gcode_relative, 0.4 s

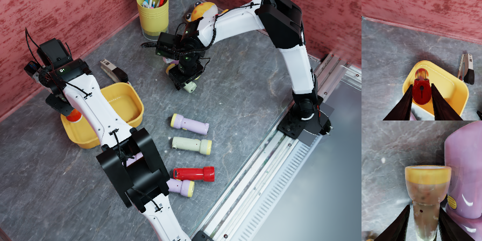R 378 -150 14, 14 -3 -99, -15 -99 1, 45. L 515 200 174, 54 3 -84, 18 -98 8, 31. Camera -27 365 862, 32 -40 -86, -77 -63 0

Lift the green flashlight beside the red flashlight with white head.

T1 G91 G1 X0.6 Y0.2 Z0.1 A-0.2 B0.3 C0.4 S0.4
T2 G91 G1 X1.4 Y-11.7 Z-21.8 A1.5 B3.7 C0.7 S0.0
